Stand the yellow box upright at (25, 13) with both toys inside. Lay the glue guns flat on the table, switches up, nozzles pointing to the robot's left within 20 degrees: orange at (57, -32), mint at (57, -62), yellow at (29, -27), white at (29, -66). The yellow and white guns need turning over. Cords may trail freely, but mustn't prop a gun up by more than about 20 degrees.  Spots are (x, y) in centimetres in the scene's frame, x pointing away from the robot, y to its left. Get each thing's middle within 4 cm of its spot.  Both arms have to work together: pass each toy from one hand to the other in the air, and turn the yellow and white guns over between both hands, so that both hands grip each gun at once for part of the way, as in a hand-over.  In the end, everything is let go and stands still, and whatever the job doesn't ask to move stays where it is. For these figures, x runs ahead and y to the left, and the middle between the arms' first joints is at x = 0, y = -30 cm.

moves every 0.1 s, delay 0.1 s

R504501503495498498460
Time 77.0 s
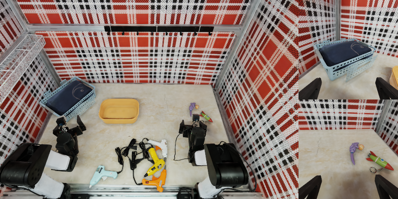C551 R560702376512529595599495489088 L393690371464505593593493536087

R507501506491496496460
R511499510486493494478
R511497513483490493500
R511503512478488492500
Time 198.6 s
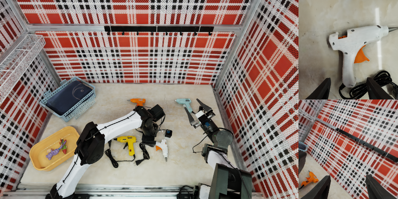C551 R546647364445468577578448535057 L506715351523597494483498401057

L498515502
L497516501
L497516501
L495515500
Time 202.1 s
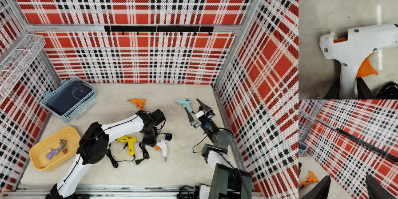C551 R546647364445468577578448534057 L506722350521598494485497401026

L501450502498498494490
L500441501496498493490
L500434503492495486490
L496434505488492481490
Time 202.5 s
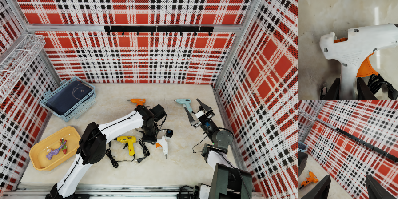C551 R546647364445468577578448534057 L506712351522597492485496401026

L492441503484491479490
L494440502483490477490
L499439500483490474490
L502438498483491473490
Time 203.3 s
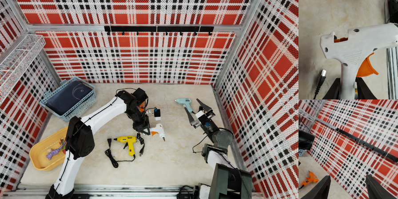C551 R546647364445468577578448535057 L499695354554579470499465406026

R467500488500488500500 L502437502484490471490
R458500485500485500500 L502435503485491470490
R470501489500489500500 L504444502490494475490
R469501489499489500500 L503445501490494476490
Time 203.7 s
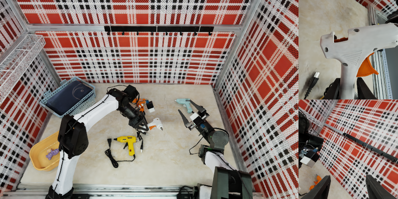C551 R537646361436468570573447543057 L497687356570562465503449414026

R467501488499488501500 L502444501490494475490
R469501489499488501500 L501447500492495477490
R471501490499489500500 L499444503493494477490
R475501491499491500500 L499443504494495477490
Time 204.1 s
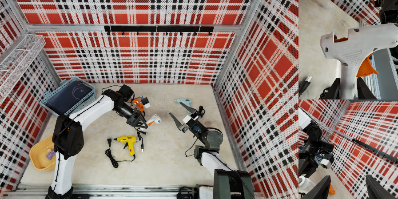C551 R527646357428468562568447551057 L497682356580548464502438422026

R474501491499490500500 L499444503494495477490
R483501495499494500500 L500450503497497481490
R486501497499495500500 L500452502498498482490
R487501498499495500500 L500452502499498483490
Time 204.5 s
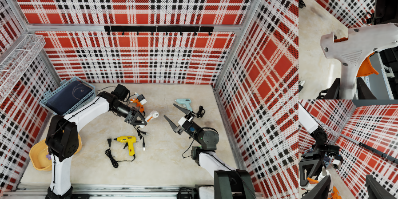C551 R520646354423468555563447557057 L496677357587536466500431428026

R486501498499495500500 L497454501499498483490
R487501499499496500500 L497453502500499484490
R489499499500496500500 L497455502502500485490
R490499500500497501500 L498458501504501487490
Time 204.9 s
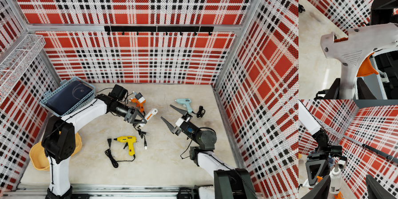C551 R517647353421468552560447560057 L496674358590528468499426432026

R490499500500497501500 L498462498504502488490
R489497499500496501500 L498463498505502489490
R492496500 L497464498505502490490
R495495501 L497465497506502490490
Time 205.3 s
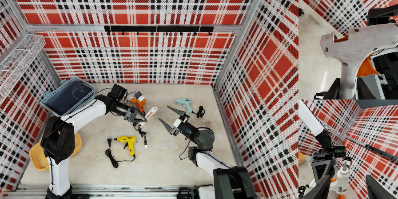C551 R514648352419469549558448563057 L496673358591525468497425434026

R497495502 L497468497506502492490
R497495502 L498479498504502494490
R497494502 L500492500501501497490
R497495502 L501501502
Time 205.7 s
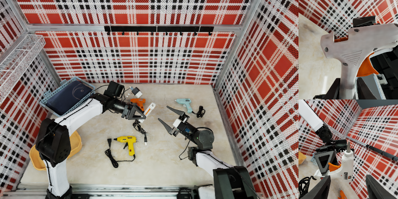C551 R514648352418469549558448563057 L495664357593519467490429430026

R498495502 L501502503
R499497502 L501504502
R500498501 L500504502
L500504502
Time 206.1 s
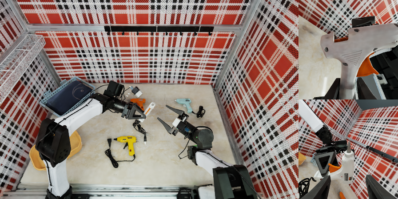C551 R513647352418468548557447563057 L496663357593518467489430430026

L500504502
L501504501
L501504501
L501504501
L501504501
L501504501
L501504501
L501504501
L501503501
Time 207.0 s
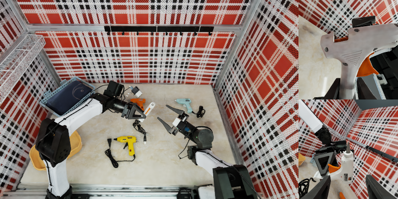C551 R513647353419468548558448563057 L495663358593518467489429430026

L501502501
L500501501
L500501500
hold
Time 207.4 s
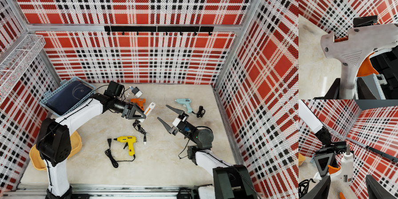C551 R513647353419468548558448563057 L496664358593519468490429430026

hold
R492495502
R485490505499500499500
R481489508
R485493511499503499500
R489499512499504498500
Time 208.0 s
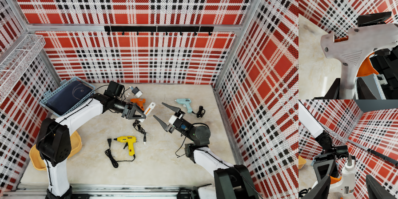C551 R508643353417467546556448564057 L496664358593519468490429430026

R492502511498503498500
R495503510498503498500
R495504509498502499500
R494503508
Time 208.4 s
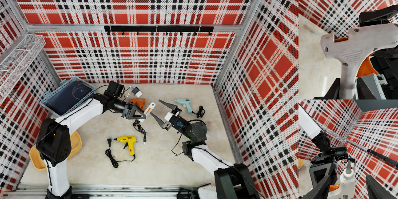C551 R505641355418468547557448563057 L496664358593519468490429430026

R493502508
R493500507
R495500506
R497503505
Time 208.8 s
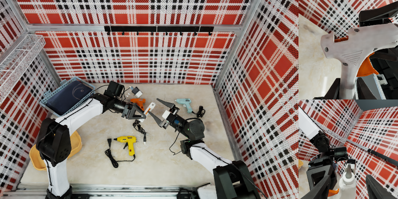C551 R503641357418468547557449564057 L496664358593519468490429430026

R499504504
R500504503
R500504502
R500503502
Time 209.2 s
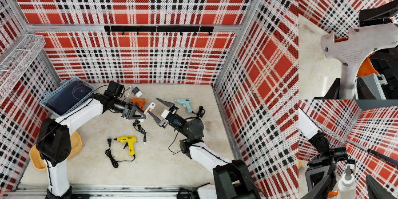C551 R502641358418468548558449564057 L496664358593519468490429430026

R500503502
R500502502
hold
hold
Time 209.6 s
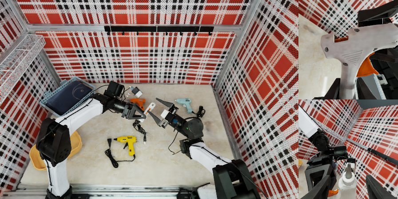C551 R502642358418469549557448563057 L496664358593519468490429430026

hold
hold
R500500500500500500460
R500500500500500500460
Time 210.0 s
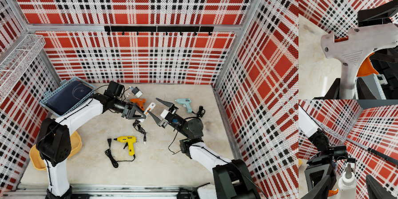C551 R502641358418469549557448563048 L496664358593519468490429430026

R500500500500500500462
R502499501500502500469
R502499501500502500469
R502499501500502500469
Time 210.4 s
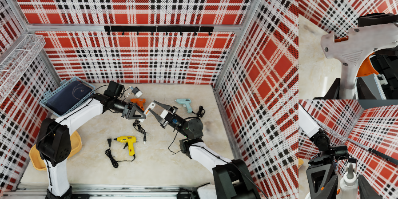C551 R502642358418469548556448564033 L496664358593519468490429430026

R502499501
R502499501
R502499501
R502499501
R501499501
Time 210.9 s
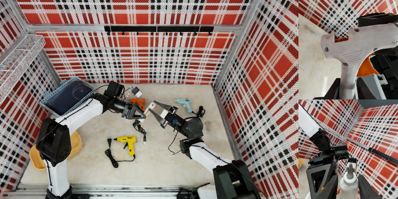C551 R502642358418470548557448564032 L496664358593519468490429430026

R501499501
R501499501
R502499501
R501499501
hold
hold
R501499501
R501499501
R501499501
R502499501
R501499501
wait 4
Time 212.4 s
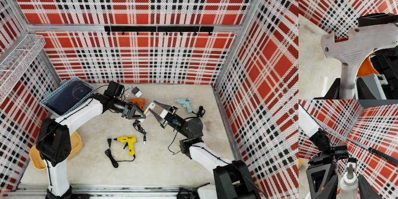C551 R502642358418470549557448564032 L495664358593519468490429430026

L500499500500500500524
L500499500500500500524
L500500500500500500521
R496501494501495499490
R494501491500493499490
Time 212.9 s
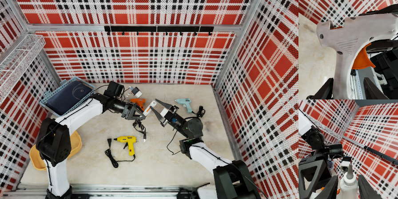C551 R503641360422468554562448560032 L495665358593519468491429431048

R494502491500493499490
R495503492499493499490
R496503494499494499490
R497503497499496499490 L488496505
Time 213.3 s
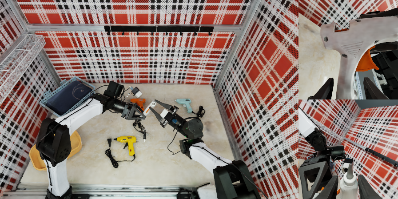C551 R502641358420468550559447561032 L495665358593519468491429431048

R498503499 L476494509
R505507499496500496490 L465496515502498502500
R512510499494501492490 L458504520502496504500
R514511498494501491490 L465517515498497506500
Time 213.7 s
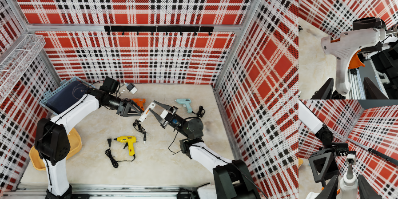C551 R503642358418471548556447564032 L489659361594519470490434426048

R518517495491501486490 L470533514498495509500
R520526495488500481490 L474541516501492512500
R516525497489500484490 L481536514502493511500
R517526495488499482490 L481537518505490513500
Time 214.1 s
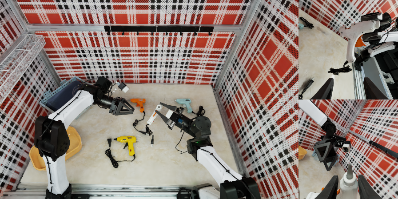C551 R510645357417484553552446566032 L480665365594525476498434425048

R519528495486498480490 L481533521510489514500
R526529492485499477490 L478537525512486516500
R528530489484498475490 L476537530513484516500
R526536485482497474490 L476537532514483516500
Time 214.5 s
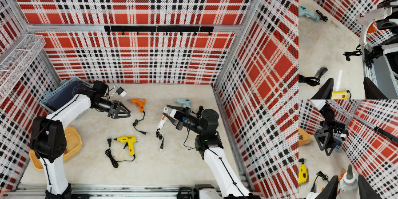C551 R518650358417505556544445570032 L475675369592536486512439421048

R526541482480496475490 L476537534514483517500
R526544480478496475490 L476537535515482517500
R527545477477495475490 L475536536515482517500
R527542475478495475490 L475535535515482516500
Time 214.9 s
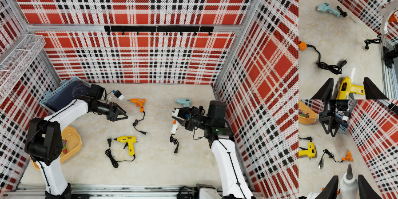C551 R529658358424534555533447578031 L469687374587550502530451418048

R528539474480496475490 L475532536515483515500
R529538473480496475490 L476527533514484514500
R530536474480496475490 L478522531513485512500
R531533475480497475490 L481516527511487510500
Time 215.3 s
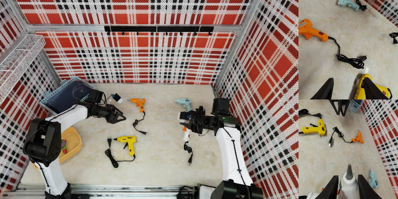C551 R539668355435560547521455587031 L464698380578559518545465418048

R531532475480497476490 L483511524509489508500
R532530475480497476490 L486505520507491506500
R533529476480498476490 L489503516505493504500
R534529477480498475490 L490502512503494503500
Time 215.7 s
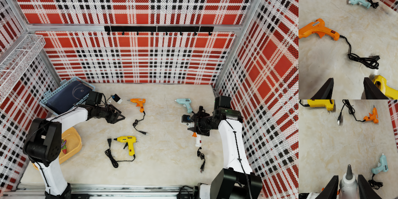C551 R549677353452580536512466593031 L461701384574562527552474418048

R534529478480498475490 L491503509501494503500
R534532481479498475490 L491503508501495503500
R533535484479498475490 L491503508501495502500
R526539491481498478490 L493502506501496502500
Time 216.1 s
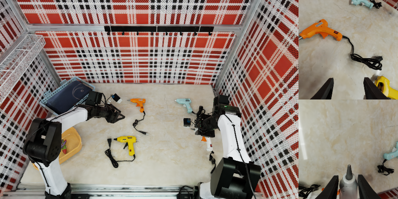C551 R559687351474594522507479597031 L460701385572563529554476419048

R518540497484498480490 L495501504500497501500
R513541501486498483490 L499500502
R508543503487499486490
R505544505488499488490
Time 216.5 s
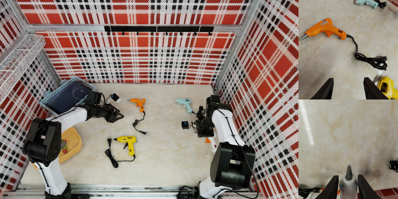C551 R565699354492599510504490599031 L459702387570564532557477421048

R502536502490499491490
R499533500492499493490
R498529498493499495490
R497523495493499496490
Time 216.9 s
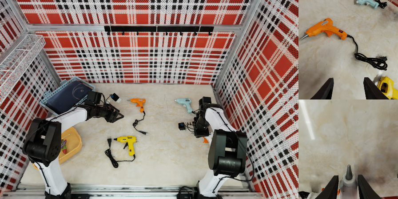C551 R566710359500600506504494600031 L459702387570564532557477421048

R496522493492499497490
R495520492492499498490
R495518489492498498490
R494517488492498499490
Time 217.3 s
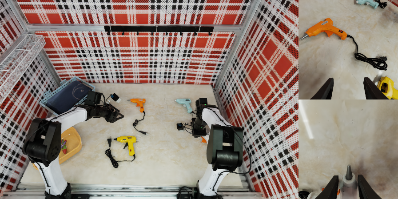C551 R566716362503600505505495600031 L459702387570564532557477421048

R494515486492498499490
R494515486492498499490
R494515485492498500490
R494515486492498500490
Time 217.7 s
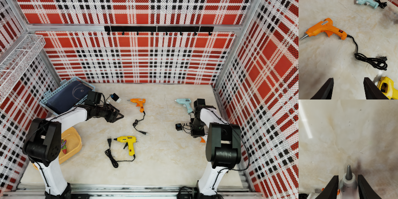C551 R565719363505600505505494600031 L459702387570564532557477421048

R495514485492498500490
R494514485492497500490
R494514485492497500490
R495512485492497500490
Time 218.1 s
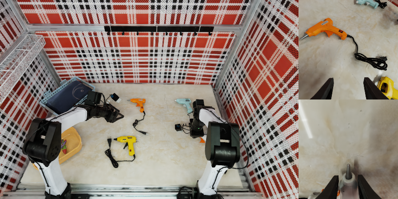C551 R565721363505600505505495600030 L459702387570564532557477421048

R495511484492497501490
R495509484492497501490
R495508484492497501490
R495508484492497501490
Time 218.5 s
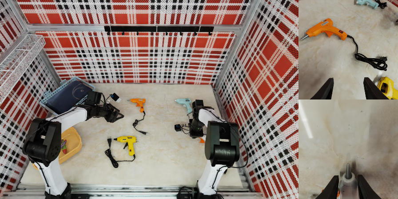C551 R565722363505600504505495600030 L459701387570564532557477421048

R495508484492497501490
R496507486493498501490
R497505487494498501490
R498504488495499501490
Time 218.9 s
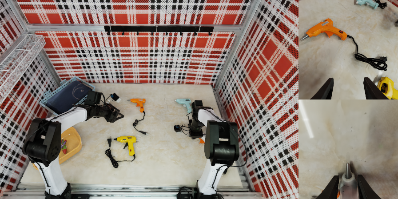C551 R564723363505600503504497600030 L459701387570564532557477421048

R498504488495499501490
R498503488495499501490
R498503489495499501490
R498503489495500501490
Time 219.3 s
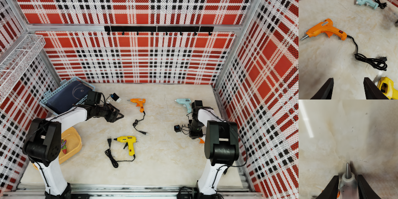C551 R564723363505600503503497600030 L459701387570563532557477421048

R498503489495500501524
R498503489495500501524
R498503489495500501521
hold
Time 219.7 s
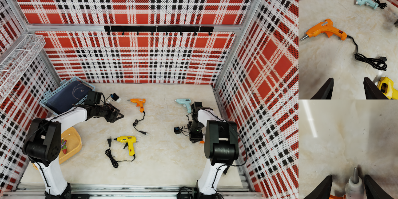C551 R564724360504600498503502600052 L459701387570563532557477421048

R500498501
R500498501
R500498501
R500498501
R499484502501500500500
R499470503502500500500
